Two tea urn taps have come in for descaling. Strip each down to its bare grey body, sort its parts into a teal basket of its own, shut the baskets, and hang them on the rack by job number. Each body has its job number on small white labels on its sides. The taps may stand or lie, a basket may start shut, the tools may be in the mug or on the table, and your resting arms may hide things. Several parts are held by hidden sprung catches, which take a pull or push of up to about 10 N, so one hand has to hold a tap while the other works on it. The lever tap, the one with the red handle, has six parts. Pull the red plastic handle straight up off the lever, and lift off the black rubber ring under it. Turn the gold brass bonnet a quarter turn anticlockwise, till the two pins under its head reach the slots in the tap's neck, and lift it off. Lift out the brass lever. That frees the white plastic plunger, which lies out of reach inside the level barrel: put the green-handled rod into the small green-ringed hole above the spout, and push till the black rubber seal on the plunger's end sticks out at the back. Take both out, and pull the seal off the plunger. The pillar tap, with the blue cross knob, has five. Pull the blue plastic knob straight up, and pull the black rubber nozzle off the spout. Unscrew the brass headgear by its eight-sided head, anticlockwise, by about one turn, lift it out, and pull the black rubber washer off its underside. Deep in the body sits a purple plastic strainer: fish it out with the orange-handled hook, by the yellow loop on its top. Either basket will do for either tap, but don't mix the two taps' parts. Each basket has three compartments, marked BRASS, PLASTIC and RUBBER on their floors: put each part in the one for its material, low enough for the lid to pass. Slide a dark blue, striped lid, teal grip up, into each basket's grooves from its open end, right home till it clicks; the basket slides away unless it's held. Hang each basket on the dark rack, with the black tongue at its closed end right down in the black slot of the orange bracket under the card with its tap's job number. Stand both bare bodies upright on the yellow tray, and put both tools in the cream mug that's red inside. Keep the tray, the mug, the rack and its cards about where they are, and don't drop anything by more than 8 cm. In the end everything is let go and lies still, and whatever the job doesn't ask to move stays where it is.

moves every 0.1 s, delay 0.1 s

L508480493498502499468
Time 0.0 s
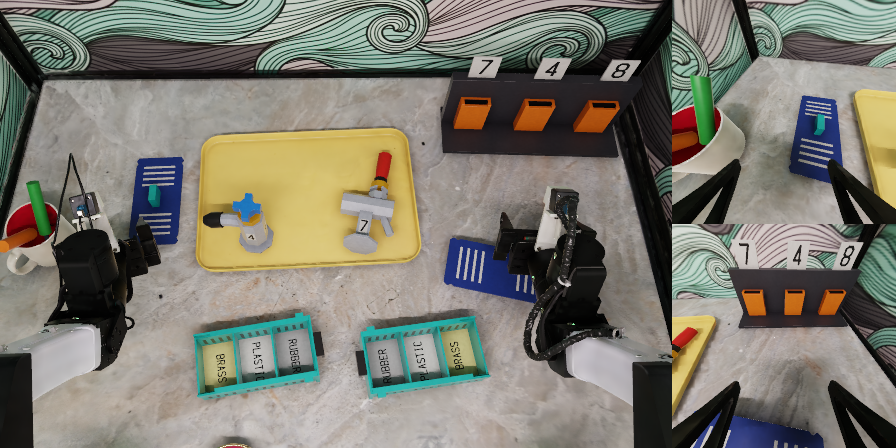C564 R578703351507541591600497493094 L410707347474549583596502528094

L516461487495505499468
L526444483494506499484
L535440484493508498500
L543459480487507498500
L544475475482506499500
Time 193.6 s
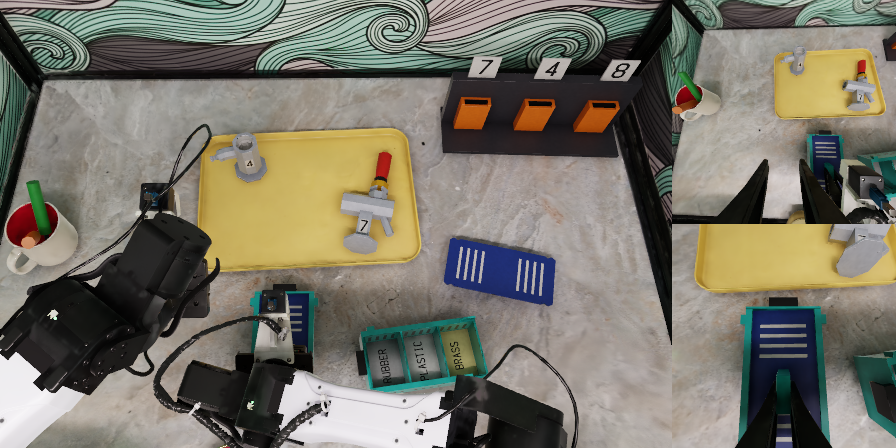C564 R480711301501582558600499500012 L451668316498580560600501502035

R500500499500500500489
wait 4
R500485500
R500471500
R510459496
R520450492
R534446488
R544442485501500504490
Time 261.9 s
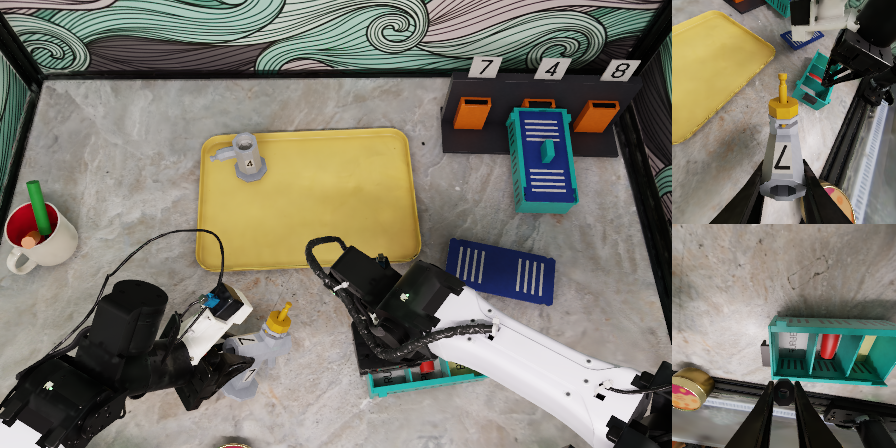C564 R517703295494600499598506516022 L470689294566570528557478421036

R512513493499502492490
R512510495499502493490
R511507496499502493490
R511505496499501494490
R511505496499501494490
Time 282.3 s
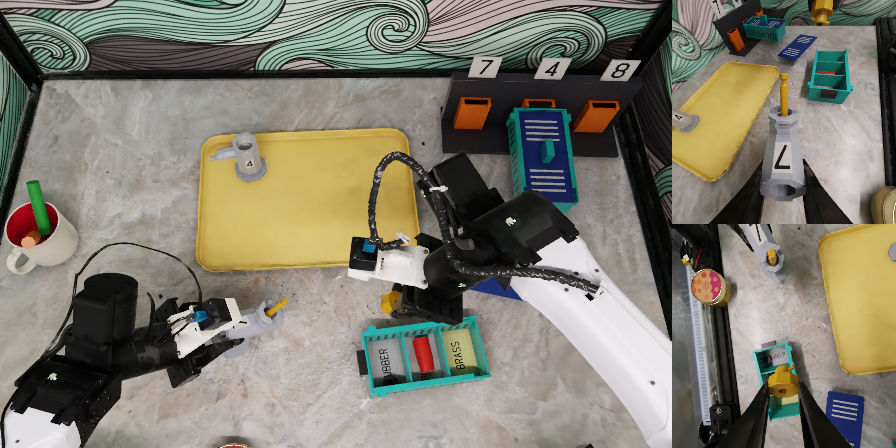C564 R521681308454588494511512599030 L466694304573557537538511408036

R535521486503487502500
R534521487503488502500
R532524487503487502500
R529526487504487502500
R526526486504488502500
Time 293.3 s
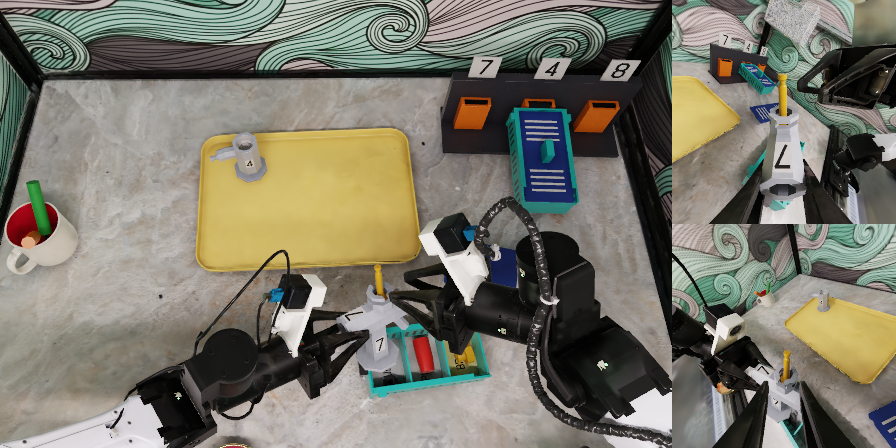C564 R519665309419544538554532578033 L507680301587520545549454426036

R499501498
R499501498
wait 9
R494505503499499501500
R488508507499498502500
R485509510500498503500
R487505509501498503500
R489500508503499503500
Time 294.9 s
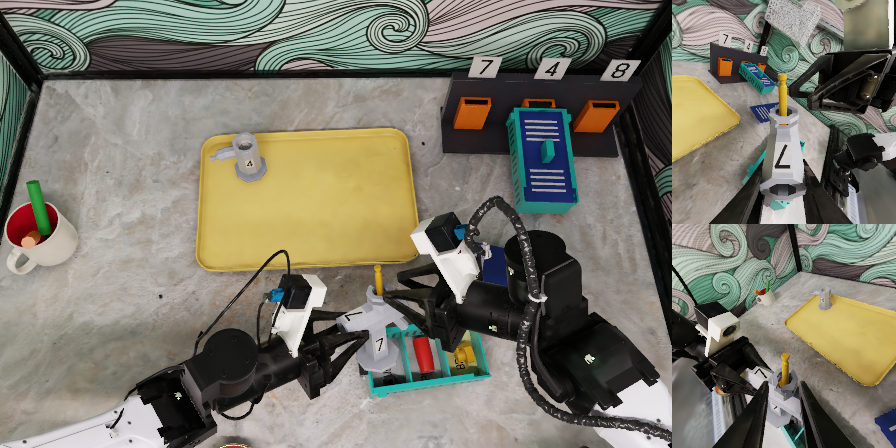C564 R516668310418545536553534578033 L507680301587521545549454426036

R489497508503499503500
R488499508503500502500
R489502508
R489501508
R490501509
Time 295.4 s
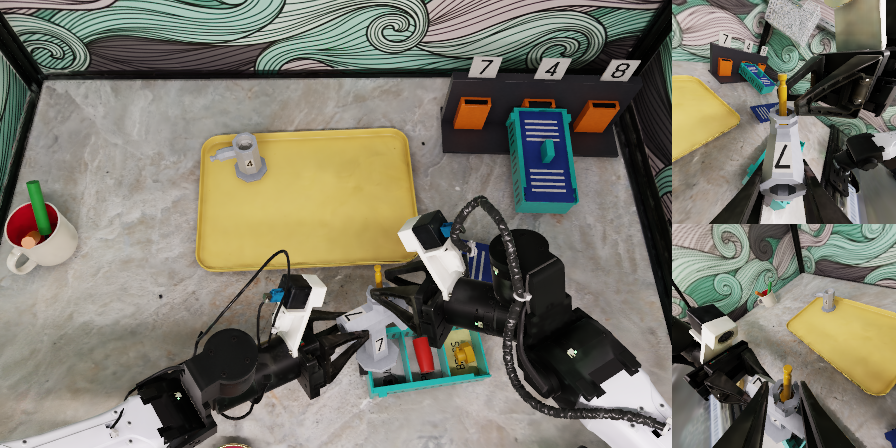C564 R513669311417543536552534579033 L507680301587521545549454426036

R491501509
R494500507
R496498505
R497498504
R497498504
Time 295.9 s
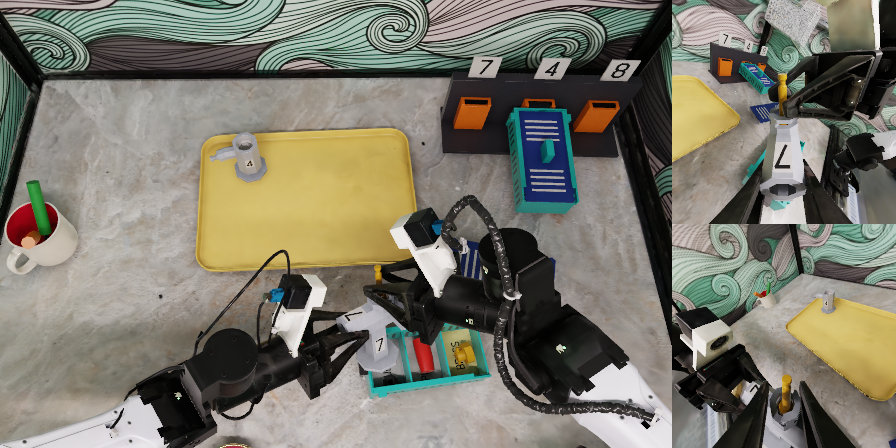C564 R511670312417543537552534578033 L507680301587521545549454426036

R497499503
R498499503
R499499502
hold
hold
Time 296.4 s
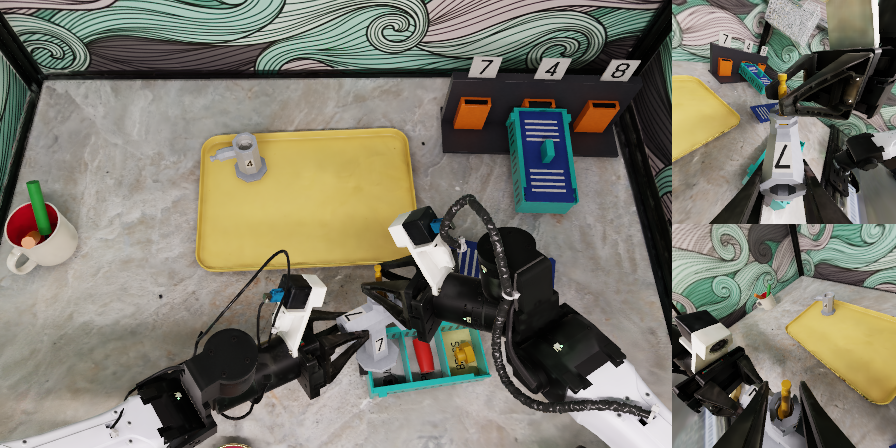C564 R510670313417542537552533579033 L507680301587521545549454426036

hold
hold
R500500500500500500468
R500500500500500500468
R500500500500500500488
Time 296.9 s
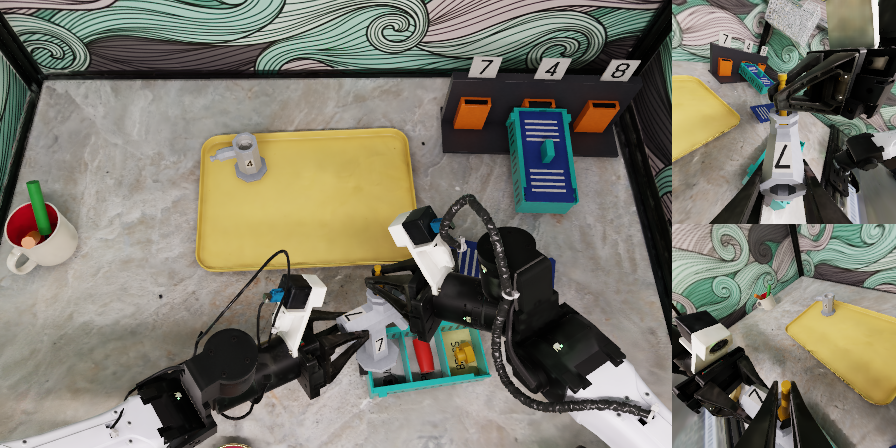C564 R510670313417542537552533579010 L507680301587521545549454426036

R500500500500499500494
R500500500500499500494
R500500500500499500494
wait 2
R499499498
R499499498
R499499498
R498487505
R496474511
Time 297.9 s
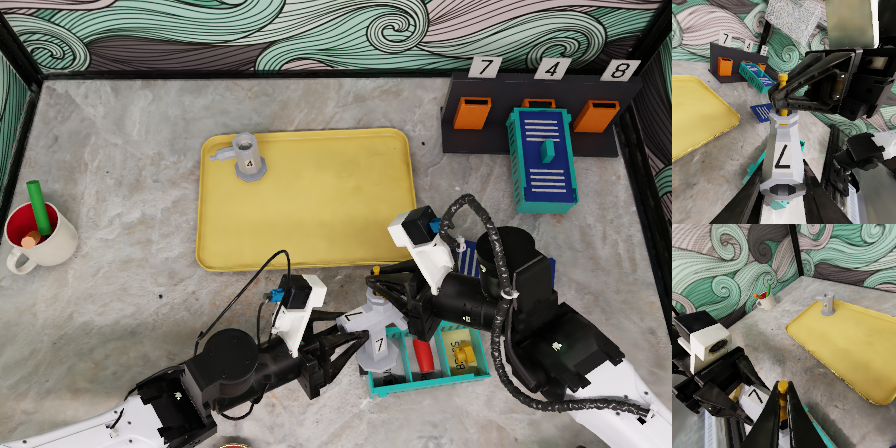C564 R510670313417542537552533579008 L507681301587521545549454426036

R497461515499500500494
R500452516499502500494
R515458507494505498494
R529472498488509494494
R534486493485510492494
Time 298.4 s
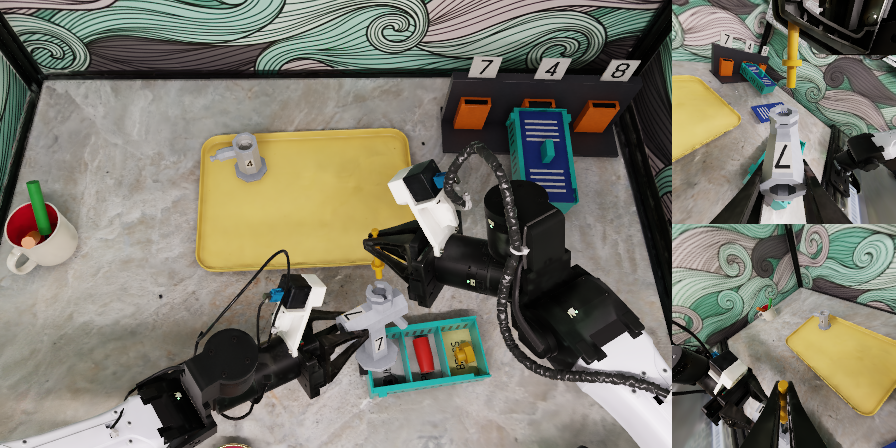C564 R510654320418541539553533578007 L507681301587521545549454426036

R538503485484511491494
R542514479484512491494
R543520478485512491494
R539527480486513491494 L499501515502496502490
R534537482485513491494 L498503531504491504490
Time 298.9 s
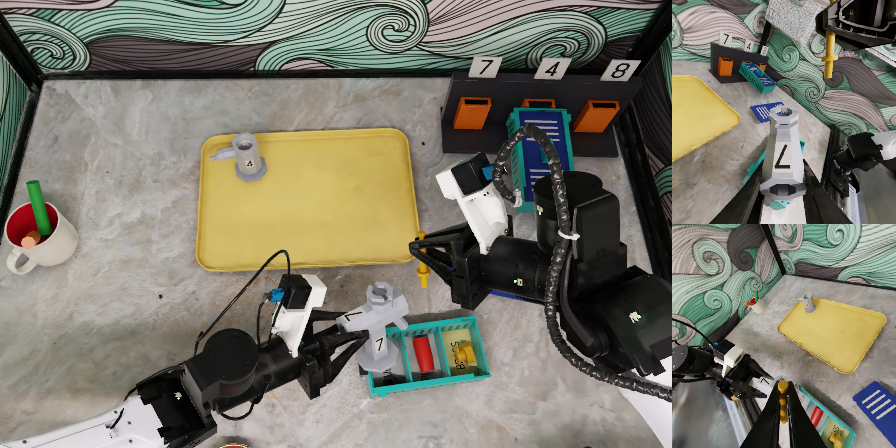C564 R523652316426553542565540565007 L507681301587521545549454426036

R532545483484513490494 L498504544507487505490
R525535488488511492494 L499498538507488503490
R523534490489511493494 L498491541509487502490
R522536491489512493494 L498487544510486502490
R525543490487514492494 L498489553511484503490
